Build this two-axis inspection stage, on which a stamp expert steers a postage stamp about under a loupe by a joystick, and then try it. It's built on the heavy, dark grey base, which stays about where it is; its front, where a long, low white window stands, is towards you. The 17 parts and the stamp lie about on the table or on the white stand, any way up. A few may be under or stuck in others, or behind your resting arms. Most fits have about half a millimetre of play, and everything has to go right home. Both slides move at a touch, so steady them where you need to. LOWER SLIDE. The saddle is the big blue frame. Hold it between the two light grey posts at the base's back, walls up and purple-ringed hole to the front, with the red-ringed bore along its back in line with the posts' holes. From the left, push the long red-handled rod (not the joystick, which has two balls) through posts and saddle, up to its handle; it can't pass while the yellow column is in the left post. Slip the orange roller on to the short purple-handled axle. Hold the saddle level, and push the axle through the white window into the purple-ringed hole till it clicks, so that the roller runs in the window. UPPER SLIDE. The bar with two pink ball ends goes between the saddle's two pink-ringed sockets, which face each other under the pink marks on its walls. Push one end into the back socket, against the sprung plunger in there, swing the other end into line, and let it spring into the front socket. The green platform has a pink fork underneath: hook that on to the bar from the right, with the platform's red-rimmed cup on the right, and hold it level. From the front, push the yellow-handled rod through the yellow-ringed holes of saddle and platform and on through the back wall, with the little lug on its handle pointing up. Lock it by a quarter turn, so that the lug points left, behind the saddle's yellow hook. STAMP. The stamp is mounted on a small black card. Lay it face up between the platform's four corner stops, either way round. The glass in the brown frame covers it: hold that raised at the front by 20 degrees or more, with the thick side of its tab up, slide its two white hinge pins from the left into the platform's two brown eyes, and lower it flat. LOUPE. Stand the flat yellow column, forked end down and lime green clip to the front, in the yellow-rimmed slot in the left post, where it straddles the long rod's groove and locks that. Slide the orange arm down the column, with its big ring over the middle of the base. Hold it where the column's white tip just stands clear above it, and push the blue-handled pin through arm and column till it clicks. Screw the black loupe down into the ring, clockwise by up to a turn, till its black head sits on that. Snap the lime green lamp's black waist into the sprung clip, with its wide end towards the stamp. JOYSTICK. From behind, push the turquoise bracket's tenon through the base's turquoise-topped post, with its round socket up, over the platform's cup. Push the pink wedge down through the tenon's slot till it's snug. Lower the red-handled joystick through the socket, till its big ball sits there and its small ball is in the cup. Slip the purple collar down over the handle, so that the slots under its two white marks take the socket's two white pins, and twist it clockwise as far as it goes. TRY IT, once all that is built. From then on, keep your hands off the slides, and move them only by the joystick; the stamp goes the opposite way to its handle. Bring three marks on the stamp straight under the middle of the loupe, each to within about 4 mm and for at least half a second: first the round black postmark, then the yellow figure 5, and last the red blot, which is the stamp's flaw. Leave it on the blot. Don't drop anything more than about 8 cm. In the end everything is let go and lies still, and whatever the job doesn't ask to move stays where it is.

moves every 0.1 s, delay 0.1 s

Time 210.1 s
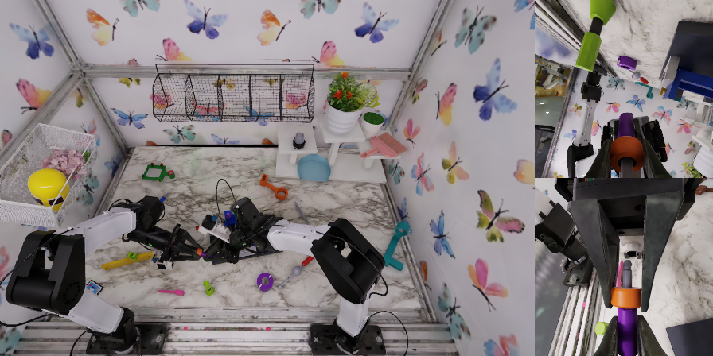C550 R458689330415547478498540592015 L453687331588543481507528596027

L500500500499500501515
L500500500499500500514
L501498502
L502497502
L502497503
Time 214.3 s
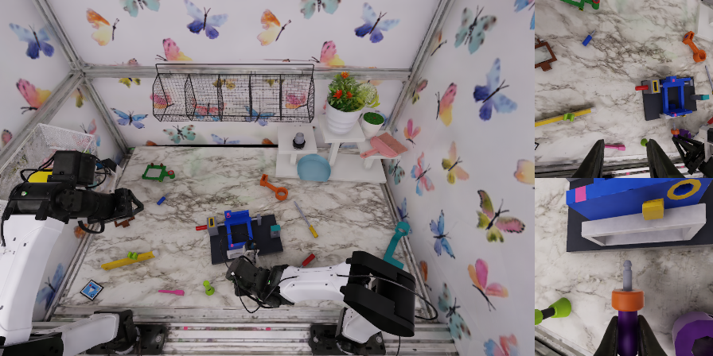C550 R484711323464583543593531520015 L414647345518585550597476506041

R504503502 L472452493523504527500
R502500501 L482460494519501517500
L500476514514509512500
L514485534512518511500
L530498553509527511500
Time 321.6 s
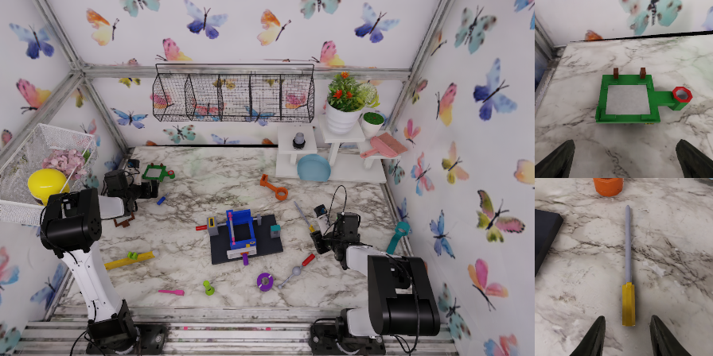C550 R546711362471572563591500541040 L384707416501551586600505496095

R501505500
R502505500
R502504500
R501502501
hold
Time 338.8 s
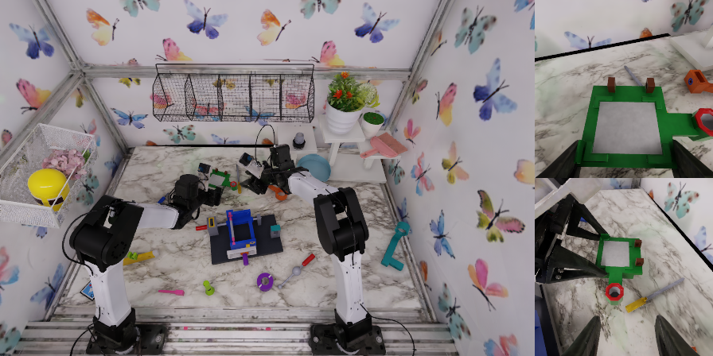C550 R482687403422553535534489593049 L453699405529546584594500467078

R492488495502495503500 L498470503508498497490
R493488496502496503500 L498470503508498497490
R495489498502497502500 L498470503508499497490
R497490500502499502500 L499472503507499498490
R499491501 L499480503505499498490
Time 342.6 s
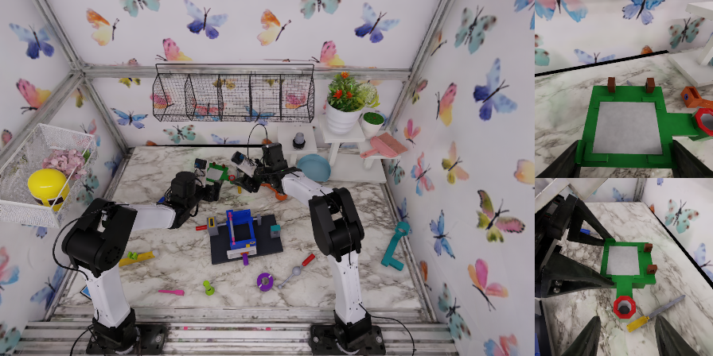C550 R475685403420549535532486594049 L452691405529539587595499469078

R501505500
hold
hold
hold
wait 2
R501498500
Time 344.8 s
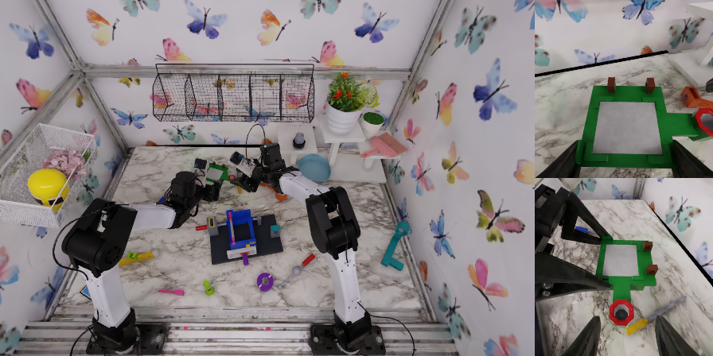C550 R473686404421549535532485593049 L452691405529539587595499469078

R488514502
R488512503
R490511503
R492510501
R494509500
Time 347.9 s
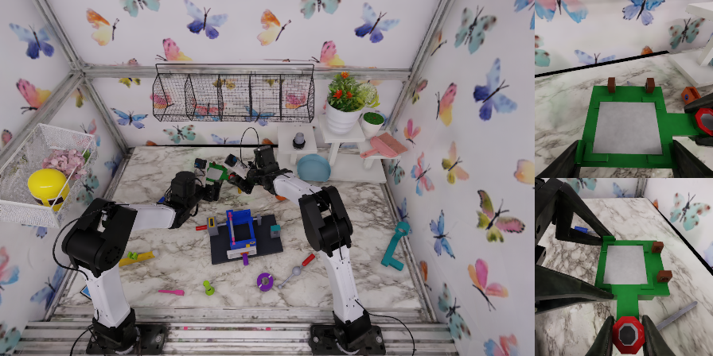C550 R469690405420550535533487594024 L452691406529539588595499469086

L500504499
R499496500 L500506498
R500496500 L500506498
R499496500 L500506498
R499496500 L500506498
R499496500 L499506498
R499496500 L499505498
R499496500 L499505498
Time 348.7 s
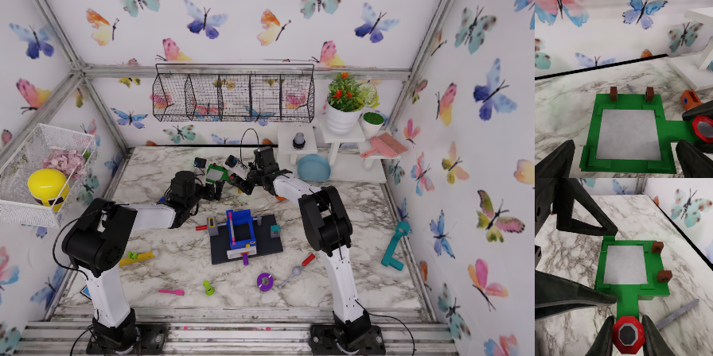C550 R469691405421550535533487594024 L452690406529538588595499469095

R499496500 L500503499
R500496500 L500503499
R499496500 L500502499
R499497500
R499496500
R500496500
R499497500
R499497500
R499497500
R500497501
R500497501
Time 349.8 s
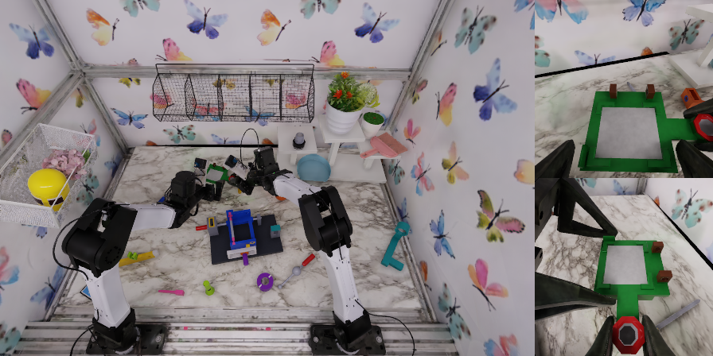C550 R469691405420550534532487594024 L452691406529539587595499469095

R500497501
R500497500
R500497500
R500498500
R500498500
R500498501
R500498500
R500498500
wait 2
L496495488
L493490476
L491484471
L493469475504500499500
L501493492488484498484
L509531503468469498484
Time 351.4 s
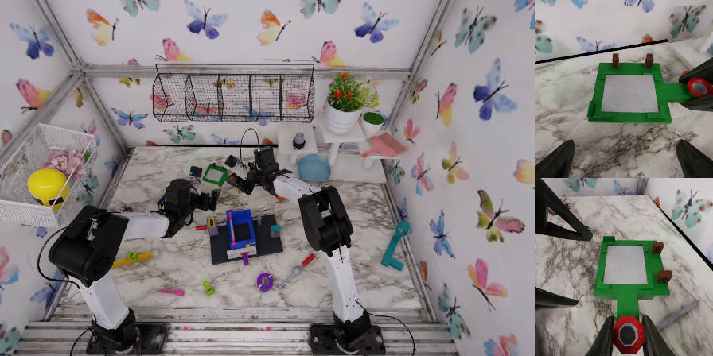C550 R469691405420550534532487594024 L449693397527544586596499471092

L527545509463463501472
L533549506464461505481
L513538492474470507473
L495520488485479506482
R495499495 L482504488493486504490
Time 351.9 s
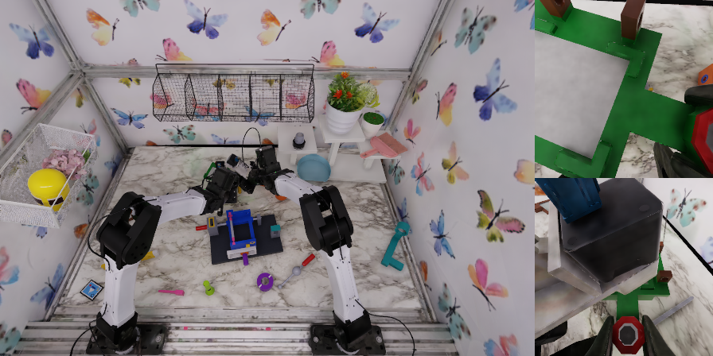C550 R471691406421550536534486593024 L465705401502571570600496501049

R495499496 L482496496498490503500
R496500497 L488492500500493501500
R498500498 L491490502501495501500
L494489503501497500500
L498489504
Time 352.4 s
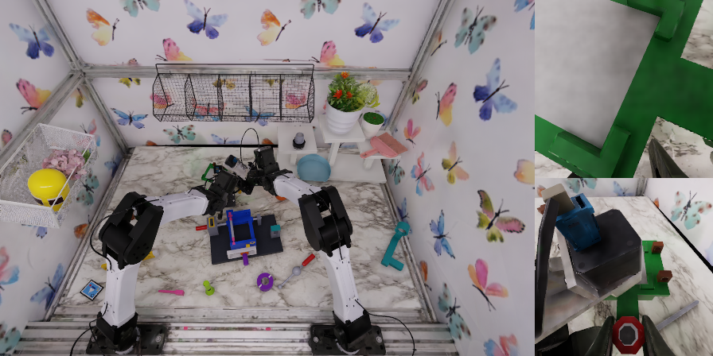C550 R469691405420550534532487594024 L461708398493575566599500511044

L500490503
L502492502
L502493501
L502493501
L502493501
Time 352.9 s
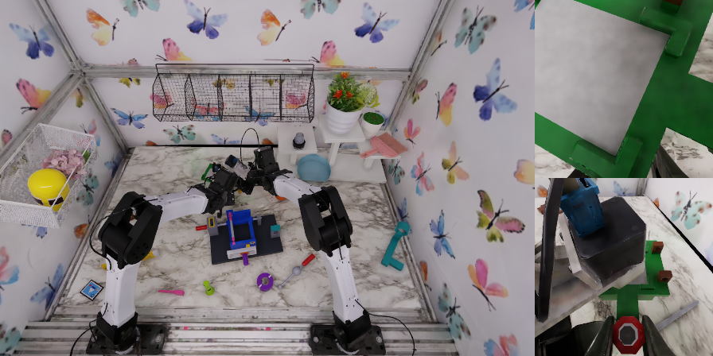C550 R469691405420550534532487594024 L460707399492575566599500512044

L502495501
L501498501
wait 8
R510500500500501499490
R520500498500500498490
R526500495499500497490
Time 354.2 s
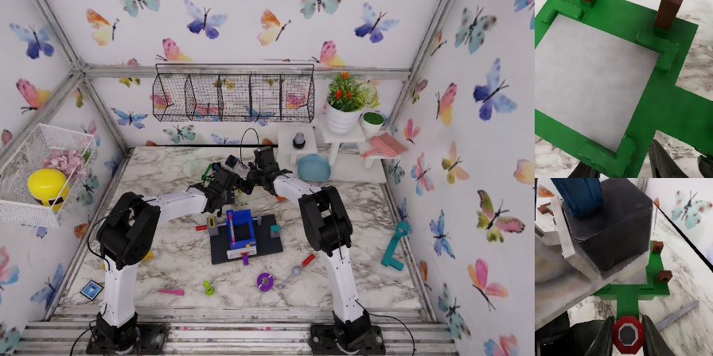C550 R469691405420550534532487594024 L461705399493574567599499512044

R532501495499500497490 L501502499
R533502494498500497490 L500502499
R531505490497499497490 L500502499
R529507487497498497490
R528508485497498497490
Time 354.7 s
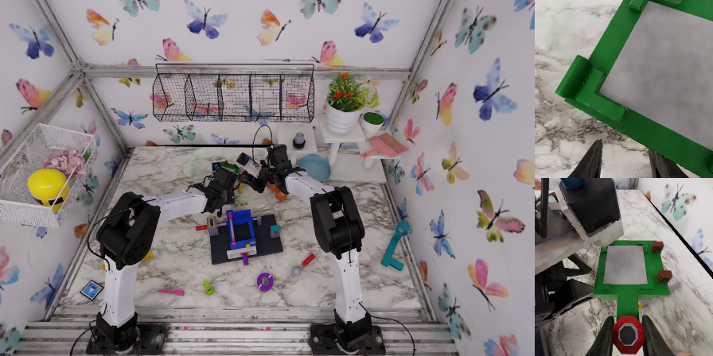C550 R481688405423552537535486593024 L461705400493574567599499512044

R528507485496498498490
R528507485496498498490
R527506484496498499490
R527507482496498499490
R526507481496498499490
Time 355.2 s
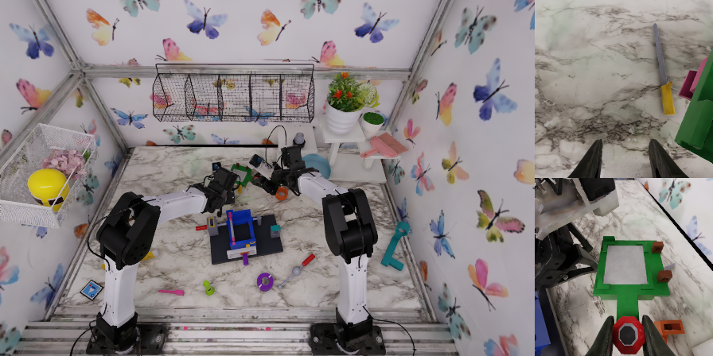C550 R491688402425555537535486593024 L461705399493574567599499512044

R525507480496498499490
R525508479496498499490
R525509478495497499490
R526510473494496499490
R527511469493495500490
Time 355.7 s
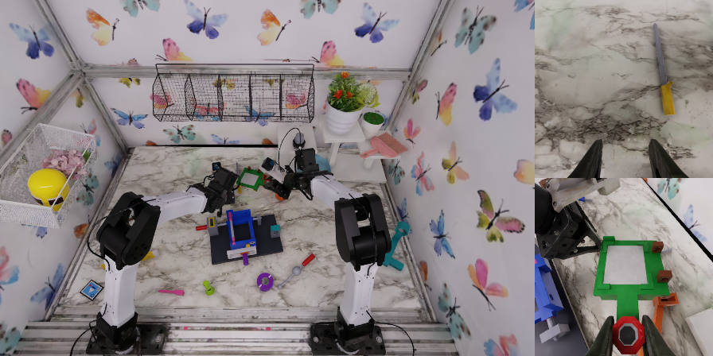C550 R503687397426557537536487592024 L461705399493574567599499512044

R529511462493495501490
R530509459493495502490
R531508458493495503490
R520507468494495503490
R518508466494496503490
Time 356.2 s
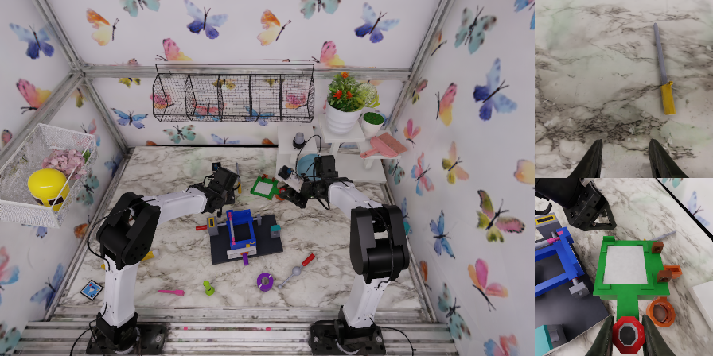C550 R516686386426558534536490593024 L461705399493574567599499512044

R519510462493497503490
R524512455492498504490
R521509462493498504490
R520509462493499504490 L502497498498498501500
R518511459493499504490 L504494496497497502500
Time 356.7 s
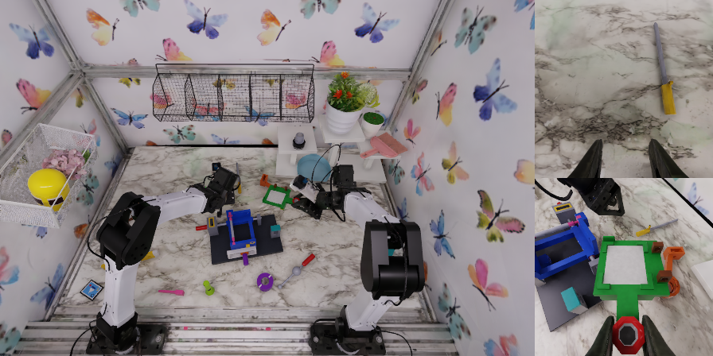C550 R526686376427558535537492592024 L461705399493574567599499512044

R520514454492500505490 L506490495496496503500
R518513461492502505490 L518489503499495502500
R513511470493503505490 L530494506501495501500
R506510478494502505490 L530502506501496502500
R501510483494500505490 L525514504500497502500
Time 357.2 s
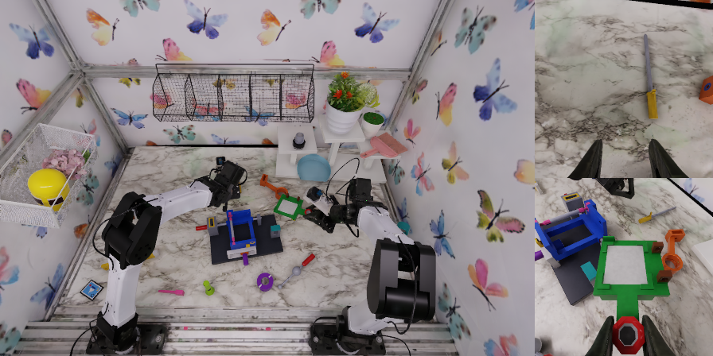C550 R535687365429559538543493590024 L467699401492574567599498514044

R497510486494499505490 L518517504499498503500
R496510488494498505490 L516516507500498502500
R495510489494498505490 L516512507501499502500
R495509489494498505490 L515510505502499501500
R496509489494498505490 L510507503
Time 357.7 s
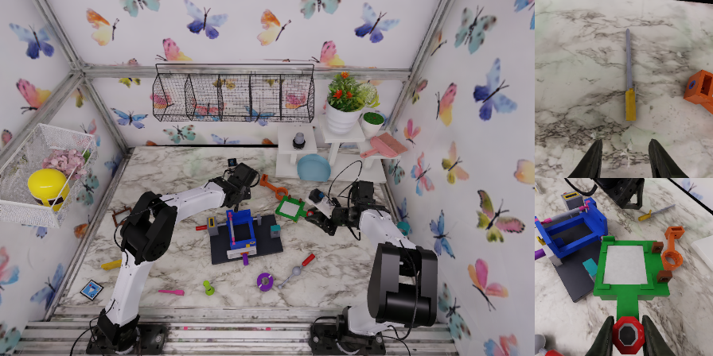C550 R536687364429558539544494590024 L475704403492574567599499513044

R496508491495498504490 L506507505
R497507493495499503490 L503507508
R498506496496499502490 L502508510
R499505498497499501490 L501510511
R500505499 L500510511
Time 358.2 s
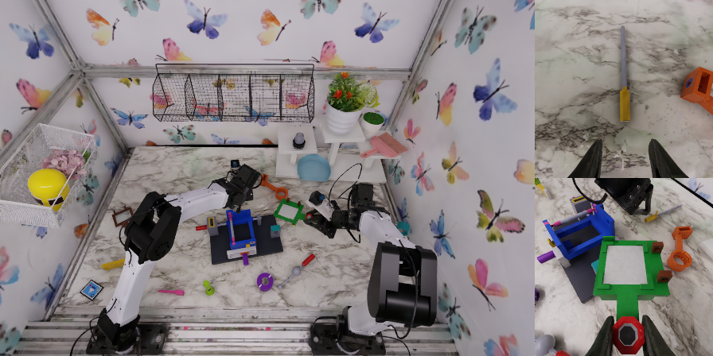C550 R535688362426557536543499590024 L477706403493574567599499512044

R501502500 L501508510
L501506509
L500504508
L500503507
L499504506
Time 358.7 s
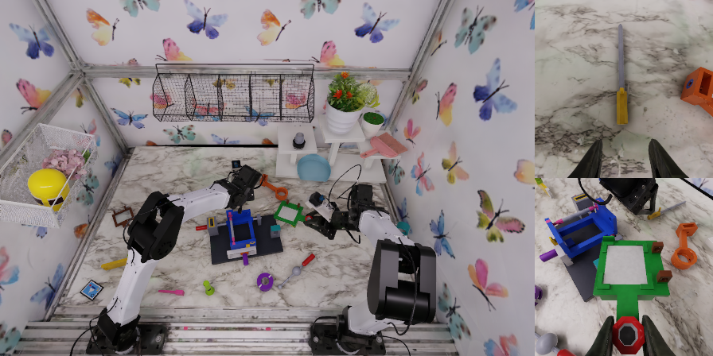C550 R535689361425557534542501591024 L477707404493573568599498512044

L499504506
L498504505
L498502503
L499500502
hold
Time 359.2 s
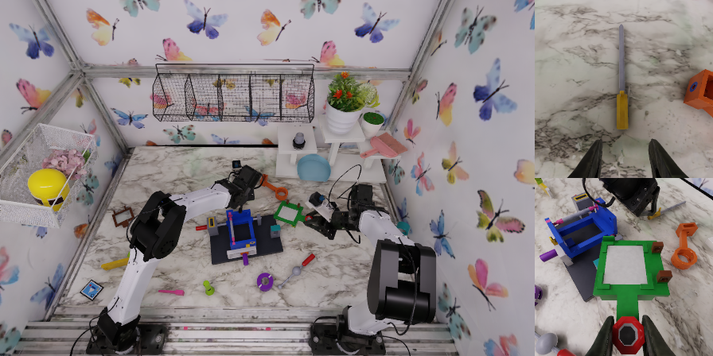C550 R535689361425557534542501591024 L477708406492573568599499513044

hold
hold
hold
hold
L500502499
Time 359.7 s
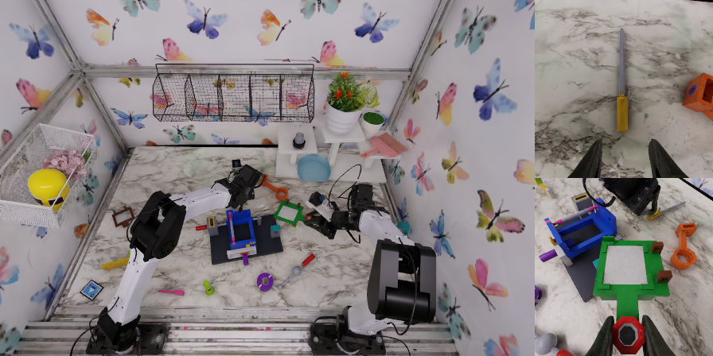C550 R535689361426557535542500591024 L477708406491572569599499514044

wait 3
R498495502499493503490 L496501494493513502500
R496489504498485506490 L491501489486525504500
R500483522500481508490 L475496481481536504500
R504481533502481510490 L463481475480542501500
R508489536502486507490 L459461468485546496500
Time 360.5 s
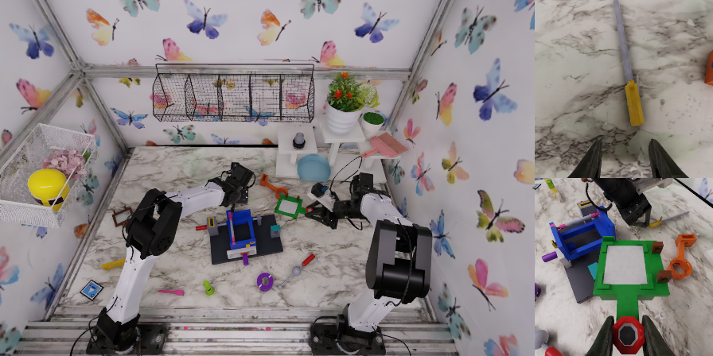C550 R536686367421555527534501594024 L473713405497580560600505499044

R510497532502492505490 L462450463490548491500
R505501512499496503490 L468450453495550488500
R500500499497497503490 L473455446498552486500
R496499492496498503490 L477457439504551483500
R496498493497499503490 L481455436509550481500
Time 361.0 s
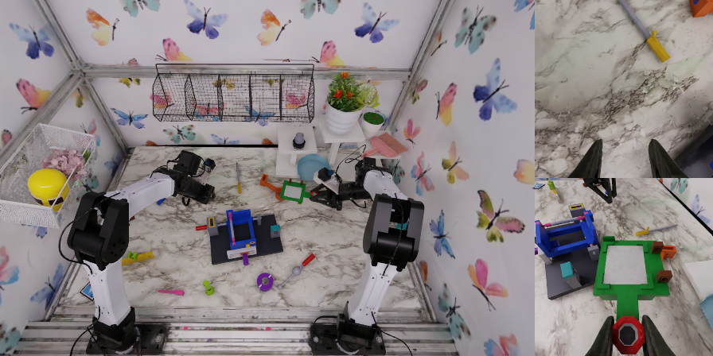C550 R541684382417551522523496597024 L447700393528587540586496450044

R496500494497499503490 L486452434515547479500
R496500494497499502490 L491447436521544477500
R497501494497499502490 L495449438525539477500
R498501496 L496452440527534477500
R498501497 L498464451521523483500
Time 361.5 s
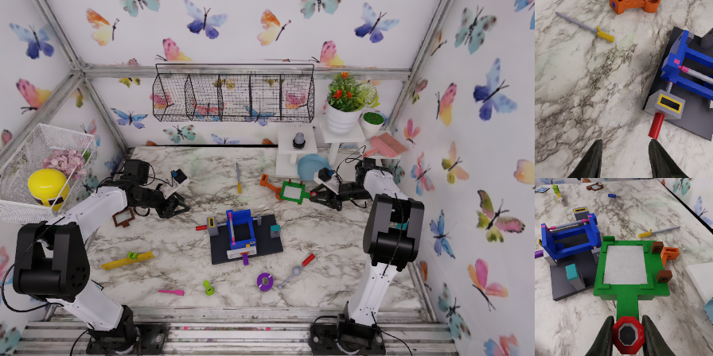C550 R540684381416550521523497597024 L434688375557575534558492419044

R499502498 L498474462514513487500
R499502499 L504482475508508491500
L508487482505507492500
L509489487503506493500
L509490487502505493500
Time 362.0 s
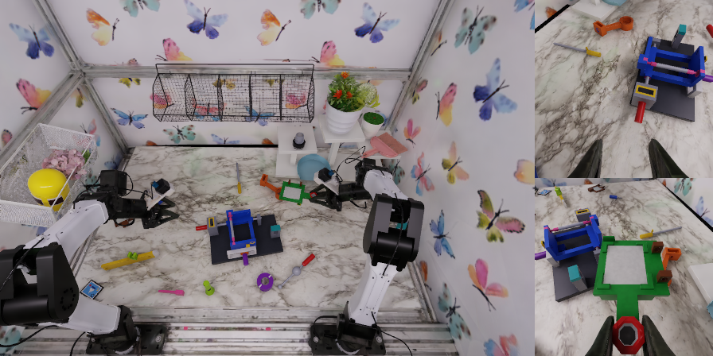C550 R540684380415549520522499597024 L430681365569563536546501411044

L509490488502504494500
L509490488501504494500
L508490490501503495500
L506492494501503496500
L504496496501502497500
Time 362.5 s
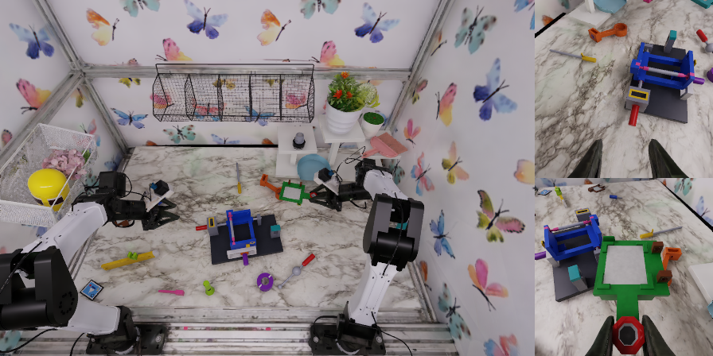C550 R540684380415549520522499597024 L431679362572560535543500410044

L502500498
hold
hold
hold
hold
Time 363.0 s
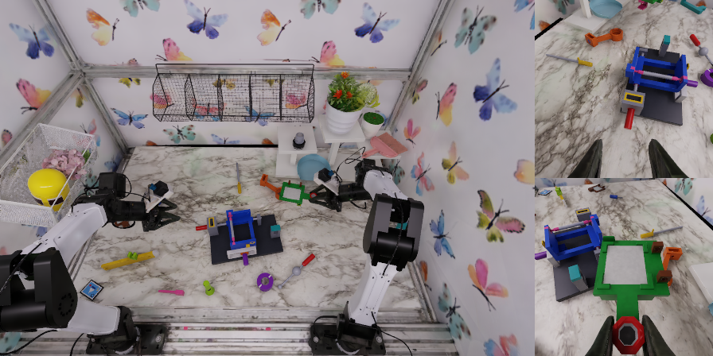C550 R540684380415549520522499597024 L432679361574558534542499409044

L496512516489487507500
L494524530478475514500
L498532549474465518500
L503535561474460520500
L507534566480455520500
L510531567485451520500
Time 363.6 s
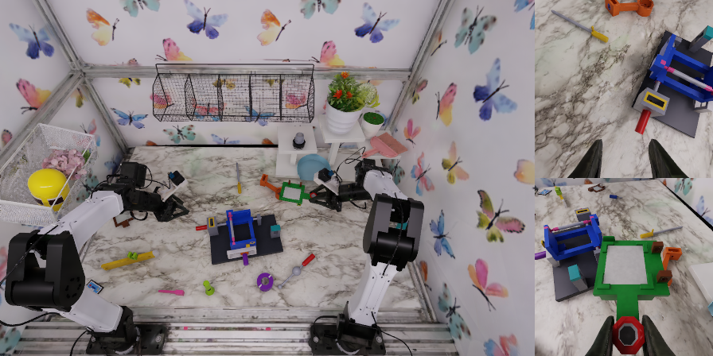C550 R540684380415549520522499597024 L436687372556576533563487424044

L517527566493448518500
L521523565500447516500
L528520560507446513500
L532517557513445510500
L539513550518448506500
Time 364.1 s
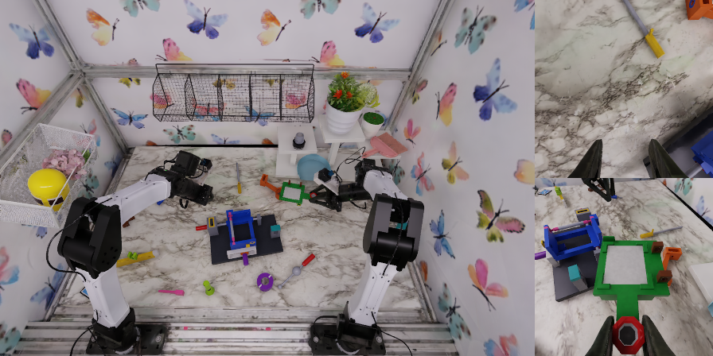C550 R540684380415549520522499597024 L451697391520588544594496465044

L544510543523450503500
L544508533524458500500
L544506525524465498500
L528512523517477499500
L514518525511487500500
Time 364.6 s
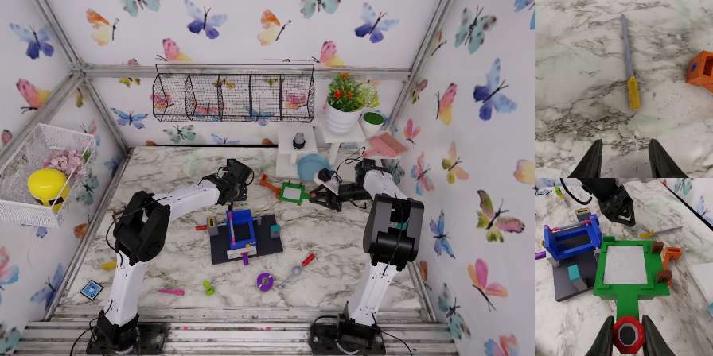C550 R540684380415549520522499597024 L474704400497578562600500505044

L501515521507492502500
L493509517506493503500
L493502513506494502500
L495499513506494502500
L495499512506494502500
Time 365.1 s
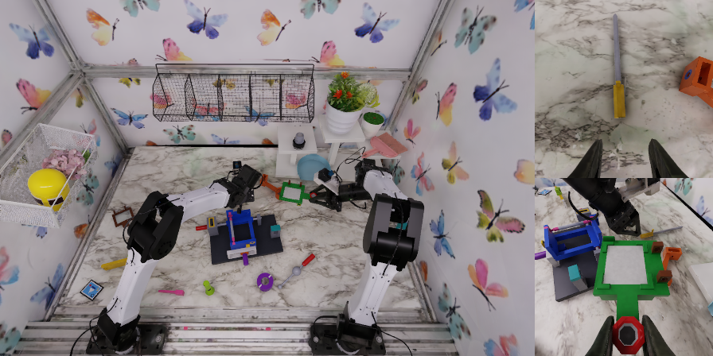C550 R540684380415549520522499597024 L478708403495577564600499509044

L495500511505494502500
L494502509504495502500
L494504505503496503500
L496503503501498502500
L498501501
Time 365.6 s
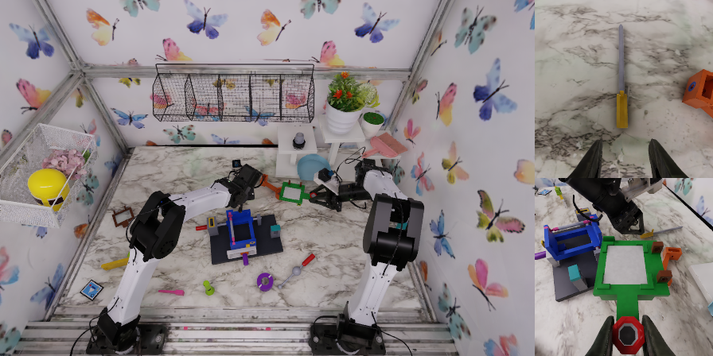C550 R540684380415549520522499597024 L477708406491573567599499513044

hold
hold
hold
L499503505
L498508510
L497511511
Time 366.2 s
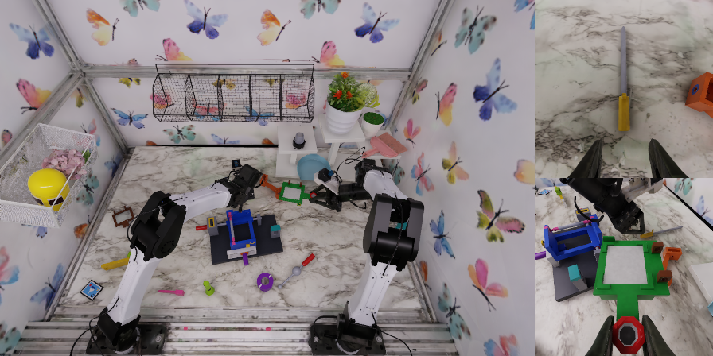C550 R540684380415549520522499597024 L477708407490573568599500514044

L497514509
L499514508499502500495
L502513509500503500495
L504508507500503499500
L504508507499503499500
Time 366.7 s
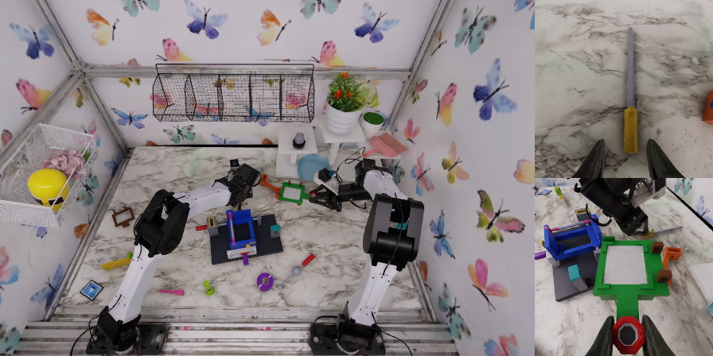C550 R540684380415549520522499597024 L474713411489573568599500517040

L504507506499503499500
L504508507499504499500
L504509504499504500500
L504510504498504500500
L504509504498503499500
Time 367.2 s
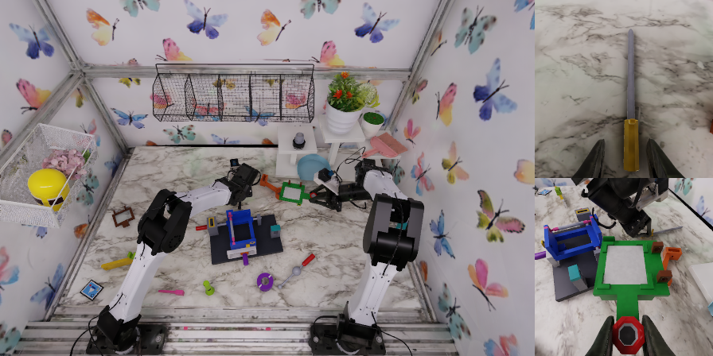C550 R540684380415549520522499597024 L474715414489572568599500517040

L504509505498503499500
L504507503498503499500
L503506500498503499500
L504505498498504500500
L504504498498504500500
